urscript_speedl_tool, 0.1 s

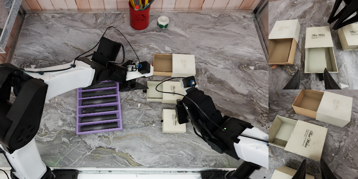R 165 635 233, -16 72 68, 97 -1 24, 27. L 31 624 306, 83 56 0, -6 9 -99, 43. Camera 693, -1 92 40, 100 1 0

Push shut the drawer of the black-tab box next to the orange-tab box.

speedl(in_tool([0.000, 0.000, 0.000, 0.00, 0.00, 0.00]), a=5) # right
rq_move(181) # right
speedl(in_tool([0.000, 0.000, 0.000, 0.01, 0.00, 0.04]), a=5) # left
rq_move(136) # left
